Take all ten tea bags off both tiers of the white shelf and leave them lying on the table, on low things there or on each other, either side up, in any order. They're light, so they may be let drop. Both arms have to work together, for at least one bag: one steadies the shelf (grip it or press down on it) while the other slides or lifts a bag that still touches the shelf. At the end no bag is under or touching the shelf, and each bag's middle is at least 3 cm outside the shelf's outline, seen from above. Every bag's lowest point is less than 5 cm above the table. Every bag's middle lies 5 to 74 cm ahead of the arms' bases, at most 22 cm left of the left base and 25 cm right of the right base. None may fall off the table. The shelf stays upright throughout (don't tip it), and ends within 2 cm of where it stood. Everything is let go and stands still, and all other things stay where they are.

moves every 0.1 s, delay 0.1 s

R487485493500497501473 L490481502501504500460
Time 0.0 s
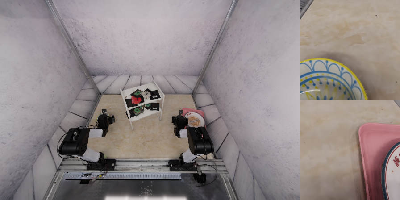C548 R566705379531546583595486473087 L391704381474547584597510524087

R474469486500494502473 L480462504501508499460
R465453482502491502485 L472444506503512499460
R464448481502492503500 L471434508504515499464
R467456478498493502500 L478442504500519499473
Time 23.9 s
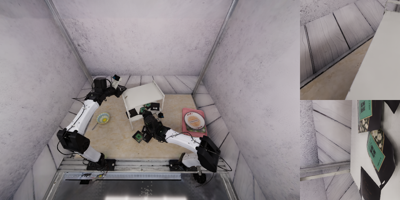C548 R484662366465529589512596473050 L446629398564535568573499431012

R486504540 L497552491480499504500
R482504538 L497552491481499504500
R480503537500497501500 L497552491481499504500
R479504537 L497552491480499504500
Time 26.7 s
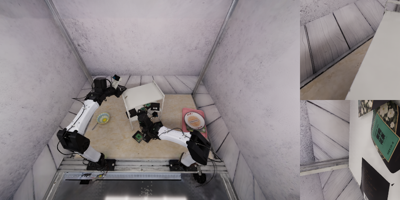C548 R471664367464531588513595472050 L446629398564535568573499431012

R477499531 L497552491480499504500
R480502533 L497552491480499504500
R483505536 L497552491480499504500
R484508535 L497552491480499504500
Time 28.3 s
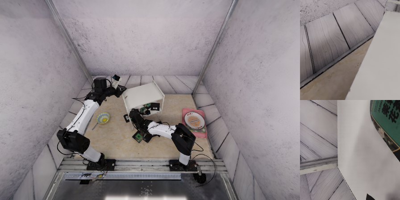C548 R460671370464540584519592465050 L446629398564535568573499431012

R521476473506504504500 L497552491480499504500
R519482476506504504500 L497552491480499504500
R516492479504504503500 L497552491480499504500
R514499482503503501500 L497552491480499504500
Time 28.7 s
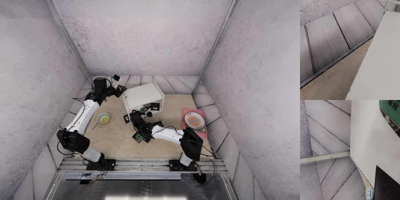C548 R464663362463533587514595471050 L446629398564535568573499431012

R512501485502503501500 L497552491481499504500
R512499487502503501500 L497552491480499504500
R512498488502503501500 L497552491480499504500
R511498488502503501500 L497552491480499504500
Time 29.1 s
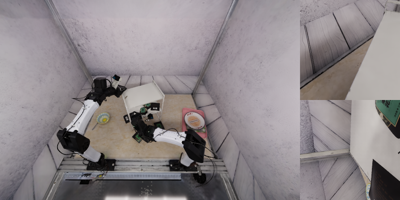C548 R465663359463531588514595473050 L446629398564535568573499431012

R511499488501503501500 L497552491480499504500
R511500489 L497552491480499504500
R510501491 L497552491481499504500
R510503494 L497552491480499504500
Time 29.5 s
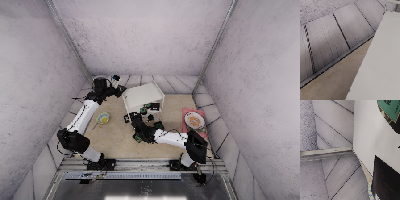C548 R465661357462529588513596474050 L446629398564535568573499431012

R509505495 L497552491480499504500
R509506495 L497552491481499504500
R508506495 L497552491480499504500
R508505495 L497552491480499504500
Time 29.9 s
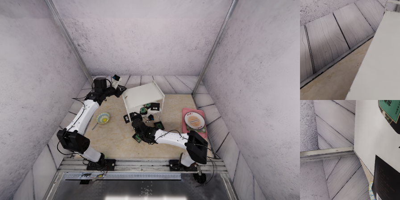C548 R466662357463529588513596474050 L446629398564535568573499431012

R507503496 L497552491480499504500
R505501498 L497552491481499504500
R503502499 L497552491481499504500
R501503500 L497552491480499504500
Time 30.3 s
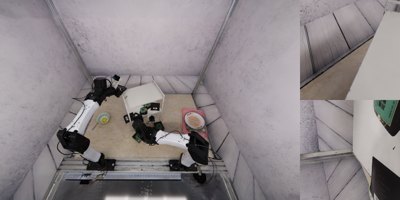C548 R468662356464528589511596474050 L446629398564535568573499431012

R500504499 L497552491480499504500
R500503499 L497552491480499504500
R500503500 L497552491480499504500
R500502500 L497552491480499504500
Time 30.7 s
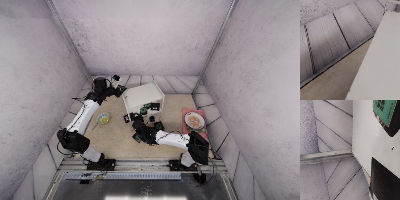C548 R468662356465529589512596473050 L446629398564535568573499431012

L497552491480499504500
L497552491480499504500
R494510490503503500500 L497552491480499504500
R488518479505506501500 L497552491480499504500
R484523473506509501500 L497552491480499504500
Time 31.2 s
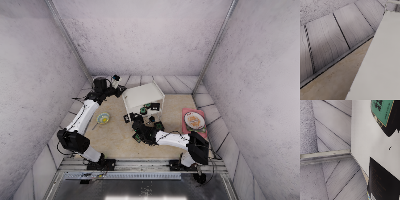C548 R467664352466528590512596475050 L446629398564535568573499431012

R477520477508512504500 L497552491480499504500
R476511484510516508500 L497552491480499504500
R472508491512520508500 L497552491480499504500
R468505495514522509500 L497552491480499504500
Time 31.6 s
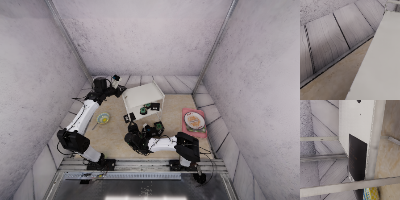C548 R458674343474522594513597481050 L446629398564535568573499431012

R468504504514524509500 L497552491481499504500
R472508510514525507500 L497552491480499504500
R480505521511519505500 L497552491480499504500
R488502525507513504500 L497552491480499504500
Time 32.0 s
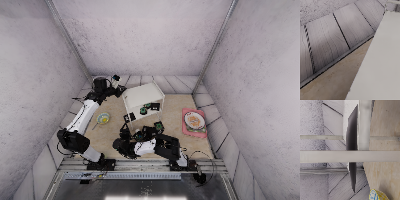C548 R446678344492508599505600492050 L446629398564535568573499431012

R494498527504508503500 L497552491480499504500
R496496522503505503500 L497552491481499504500
R496499519502502501500 L497552491480499504500
R497505515 L497552491480499504500
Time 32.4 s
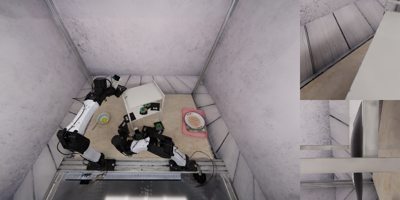C548 R446677351498504600500600496050 L446629398564535568573499431012

R497506516 L497552491480499504500
R497507516 L497552491480499504500
R495508515500499498500 L497552491480499504500
R494508514 L497552491481499504500
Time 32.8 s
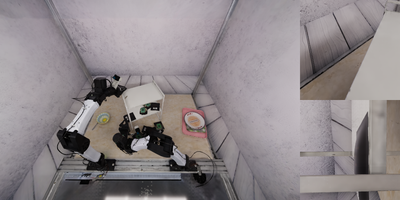C548 R447676354501503600500600497050 L446629398564535568573499431012

R493509513 L497552491480499504500
R493507514 L497552491481499504500
R492506511 L497552491480499504500
R492506508 L497552491480499504500
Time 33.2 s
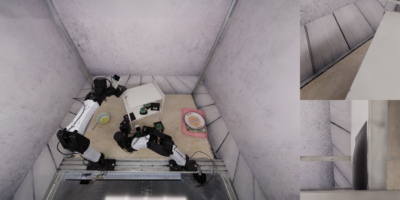C548 R448677357502504600501600496050 L446629398564535568573499431012

R491506506 L497552491480499504500
R491506505 L497552491480499504500
R492507505 L497552491480499504500
R492507505 L497552491480499504500
R494506504 L497552491480499504500
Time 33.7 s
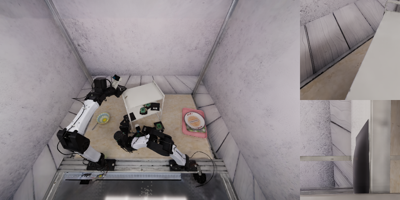C548 R447677357501504600501600496050 L446629398564535568573499431012

R496503503 L497552491480499504500
R498500502 L497552491481499504500
R499498501 L497552491480499504500
L497552491480499504500
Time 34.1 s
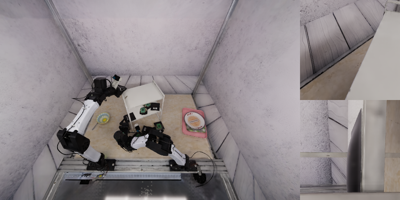C548 R446678358499504600502600496050 L446629398564535568573499431012

L497552491480499504500
L497552491481499504500
R501501500500501500495 L497552491480499504500
R500501500500501500495 L497552491480499504500
R500501500500501500490 L497552491480499504500
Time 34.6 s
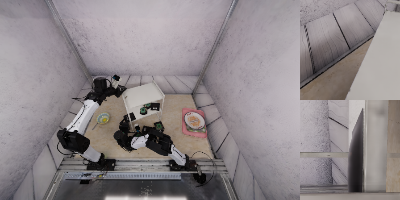C548 R446678358499504600502600496046 L446629398564535568573499431012

R500501500500501500490 L497552491480499504500
R501500499500501500490 L497552491480499504500
R501500499500501500490 L497552491481499504500
R501500499500501500490 L497552491480499504500
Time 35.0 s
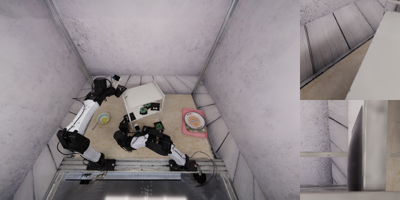C548 R445678358499504600502600496031 L446629398564535568573499431012

R501500499500501500490 L497552491480499504500
R501500499500500500490 L497552491480499504500
R501500499500500500490 L497552491481499504500
R501501499500500500491 L497552491480499504500
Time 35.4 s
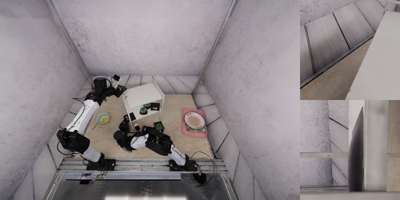C548 R446678358499504600502600496016 L446629398564535568573499431012

R501501499500500500493 L497552491480499504500
R501501500500500500494 L497552491481499504500
R500501499500500500495 L497552491480499504500
R500501499499500499495 L497552491480499504500
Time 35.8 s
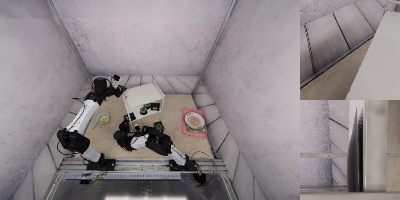C548 R446678358500504600501600496006 L446629398564535568573499431012

R500501500499500499495 L497552491480499504500
L497552491480499504500
R500501500500500499505 L497552491480499504500
L497552491480499504500
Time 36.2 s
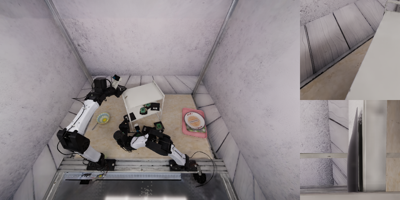C548 R446678358500504600501600496005 L446629398564535568573499431012

L497552491480499504500
R487500493499499498500 L497552491480499504500
R474499486499498497500 L497552491480499504500
R465498482499498497500 L497552491481499504500
R461502475499494498500 L497552491481499504500
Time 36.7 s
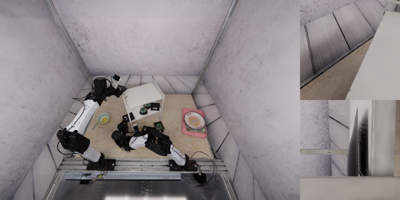C548 R440677356499504600503600496005 L446629398564535568573499431012

R464505472498491499500 L497552491480499504500
R472506477498492499500 L497552491480499504500
R487512475496490500500 L497552491480499504500
R499517471493487500500 L497552491480499504500
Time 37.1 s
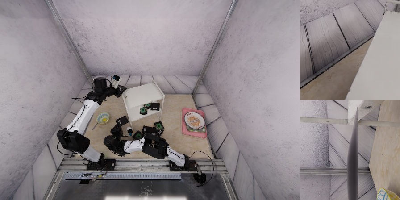C548 R431678348491506599506600494005 L446629398564535568573499431012

R508521467491485499500 L497552491481499504500
R512513464490484501500 L497552491480499504500
R512501465489484506500 L497552491480499504500
R507492476492488508500 L497552491480499504500
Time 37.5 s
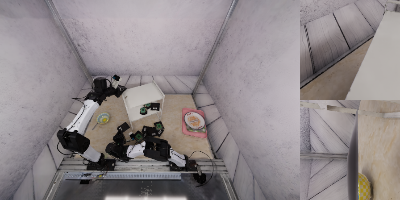C548 R435690337479517596516598486005 L446629398564535568573499431012

R508496480493488506500 L497552491480499504500
R508500482493487504500 L497552491480499504500
R511502481493486503500 L497552491480499504500
R504494484495489505500 L497552491480499504500
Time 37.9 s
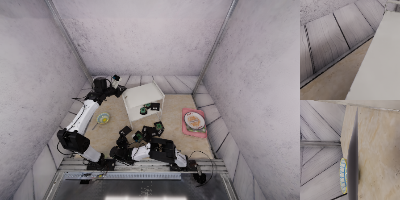C548 R441694332470525592521596481005 L446629398564535568573499431012

R500490486496490507500 L497552491480499504500
R499490489496491507500 L497552491480499504500
R501492490496491506500 L497552491480499504500
R501490492496491505500 L497552491480499504500
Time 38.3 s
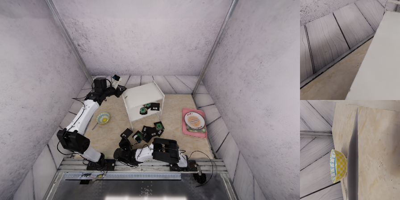C548 R443697328463530588525594479005 L446629398564535568573499431012

R499488492497492506500 L497552491480499504500
R499488493497492506500 L497552491480499504500
R499489493498492505500 L497552491480499504500
R500489494498493505500 L497552491480499504500
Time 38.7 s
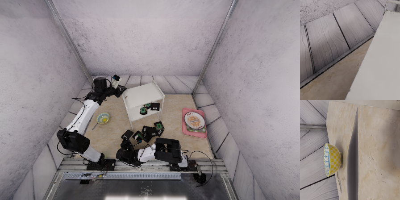C548 R444698327458533585527593477005 L446629398564535568573499431012

R498486495499495506500 L497552491480499504500
R496484497499496507500 L497552491480499504500
R495483498500497507500 L497552491480499504500
R495483498500498507500 L497552491480499504500
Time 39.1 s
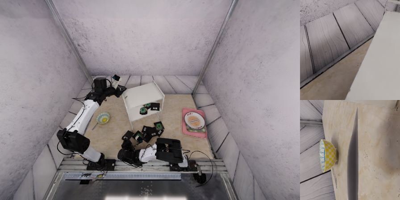C548 R445699326456535583529593476005 L446629398564535568573499431012

R496482498501498507500 L497552491481499504500
R496482499501498507500 L497552491481499504500
R497484500500498506500 L497552491480499504500
R497490500500499504500 L497552491480499504500
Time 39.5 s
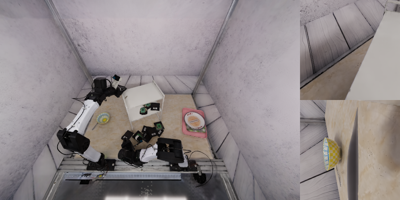C548 R444696325454533582525594477005 L446629398564535568573499431012

R498496499 L497552491480499504500
L497552491480499504500
R500503500 L497552491480499504500
R500503500 L497552491480499504500
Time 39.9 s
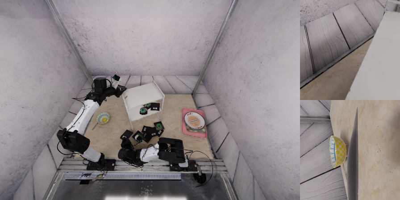C548 R443694325453532582523594477005 L446629398564535568573499431012

R500502500 L497552491480499504500
R500502500 L497552491481499504500
R500502500 L497552491480499504500
R500502500 L497552491480499504500
R500502500 L497552491480499504500
R501502500 L497552491480499504500
R501502501 L497552491480499504500
R500502501 L497552491480499504500
L497552491480499504500
R500502500 L497552491480499504500
L497552491480499504500
L497552491480499504500
R500501500500500500540 L497552491480499504500
R500501500500500500540 L497552491480499504500
R500501500500500500530 L497552491480499504500
R500501500500500500507 L497552491480499504500
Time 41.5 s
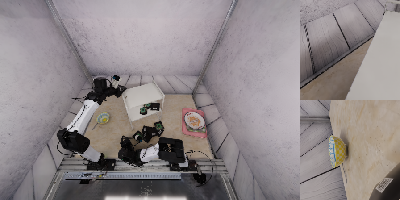C548 R443694325453532582523594477047 L446629398564535568573499431012

L497552491480499504500
L497552491480499504500
L497552491481499504500
L497552491480499504500
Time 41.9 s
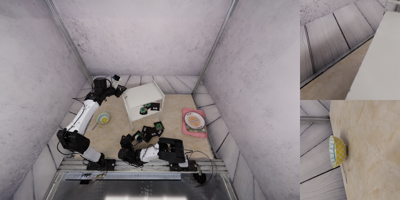C548 R443695325453532582523594477050 L446629398564535568573500431012

L497552491480499504500
L497552491480499504500
L497552491480499504500
L497552491480499504500
L497552491480499504500
L497552491480499504500
L497552491481499504500
L497552491481499504500
R516489509500502499500 L497552491480499504500
R532478518499505499500 L497552491480499504500
R544463524499506500500 L497552491480499504500
R548447527499507504500 L497552491480499504500
R548445526499506505500 L497552491480499504500
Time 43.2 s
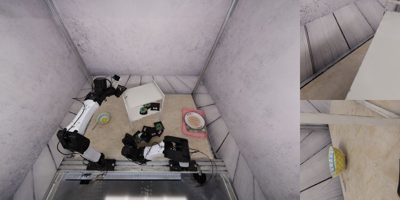C548 R454687332457532585521594475050 L446629398564535568573500431012

R549454525498505503500 L497552491480499504500
R546469524498503500500 L497552491480499504500
R542479523499502498500 L497552491480499504500
R537484520499501496500 L497552491481499504500
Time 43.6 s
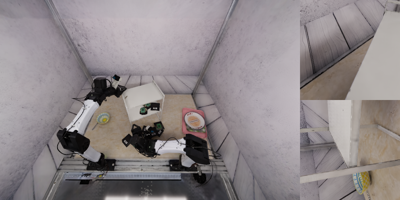C548 R468673341462530587513595473050 L446629398564535568573500431012

R535486520499500496500 L497552491480499504500
R535485522499500497500 L497552491480499504500
R535486522 L497552491480499504500
R530485525500499499500 L497552491480499504500
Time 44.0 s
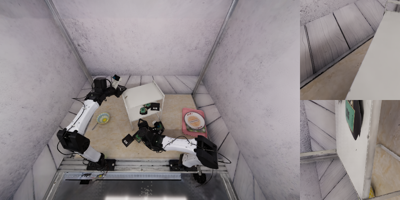C548 R480668349466531589513595472050 L446629398564535568573500431012

R524483527501499500500 L497552491480499504500
R519482527502499501500 L497552491480499504500
R509482531502498502500 L497552491480499504500
R500479536503496503500 L497552491481499504500
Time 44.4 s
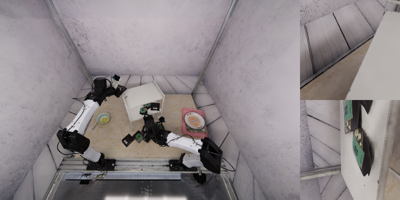C548 R488667359469532590513595471050 L446629398564535568573500431012

R493477539504496505500 L497552491480499504500
R487480541504495504500 L497552491480499504500
R483483540504495504500 L497552491480499504500
R481483541504496504500 L497552491480499504500
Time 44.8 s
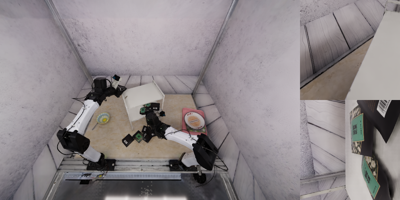C548 R487666373469533589513594470050 L446629398564535568573500431012

R480482541504496504500 L497552491480499504500
R480482541505497504500 L497552491480499504500
R480483541505497504500 L497552491480499504500
R480486541505497504500 L497552491480499504500
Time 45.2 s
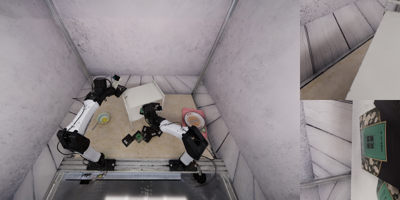C548 R482667386468533589513595470050 L446629398564535568573500431012

R486501528501498502500 L497552491480499504500
R493514514498498501500 L497552491480499504500
R498517504497498500500 L497552491480499504500
R501525498495499498500 L497552491480499504500
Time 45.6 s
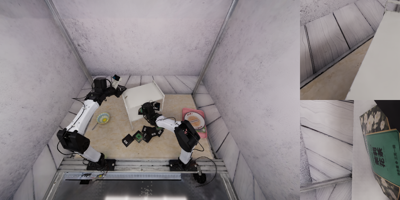C548 R479670392467533588513594469050 L446629398564535568573500431012

R505539495491499495500 L497552491480499504500
R507546493489499493500 L497552491480499504500
R507540480484500490500 L497552491480499504500
R509535466478501486500 L497552491480499504500
